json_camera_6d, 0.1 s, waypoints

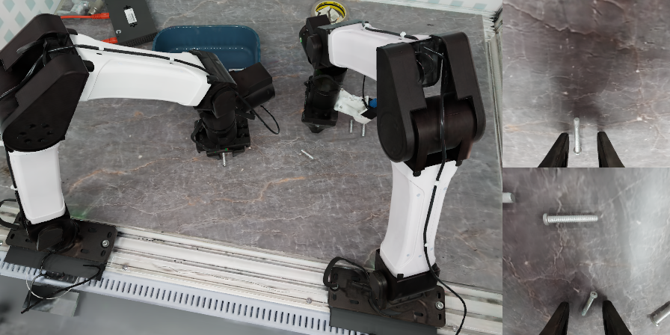R 143 -102 827, 1 43 90, -17 89 -42, 31. L -54 -30 792, 2 42 91, 99 -13 4, 29. Camera 728, -1 -42 -91
{"right": {"position": [0.143, -0.102, 0.827], "rotation": [0.986, 0.144, -0.082, -0.166, 0.892, -0.420], "gripper": 0.031}, "left": {"position": [-0.054, -0.030, 0.792], "rotation": [-0.133, -0.899, 0.416, 0.991, -0.129, 0.038], "gripper": 0.029}}

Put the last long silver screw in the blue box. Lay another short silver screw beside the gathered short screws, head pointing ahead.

{"right": {"position": [0.145, -0.098, 0.832], "rotation": [0.988, 0.138, -0.075, -0.157, 0.893, -0.421], "gripper": 0.020}, "left": {"position": [-0.059, -0.025, 0.801], "rotation": [-0.124, -0.899, 0.420, 0.992, -0.113, 0.051], "gripper": 0.014}}
